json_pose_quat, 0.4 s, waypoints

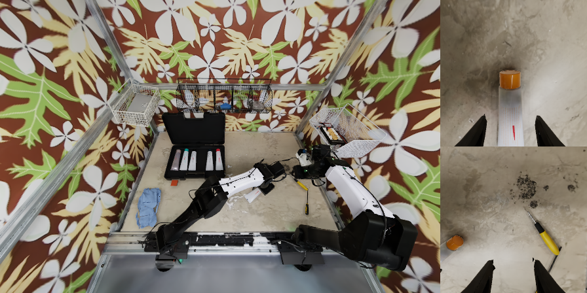R 294 -352 138, 35 2 -94, 0 -100 -2, 44. L 258 -178 59, 18 -24 -95, -82 -58 0, 56. Camera -45 63 797, 63 0 -78, 0 -100 0
{"right": {"position": [0.294, -0.352, 0.138], "rotation": [0.010, -0.984, 0.000, -0.178], "gripper": 0.044}, "left": {"position": [0.258, -0.178, 0.059], "rotation": [0.069, 0.878, -0.455, 0.136], "gripper": 0.056}}

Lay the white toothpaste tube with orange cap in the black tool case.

{"left": {"position": [0.261, -0.183, 0.019], "rotation": [0.066, 0.878, -0.455, 0.133]}}
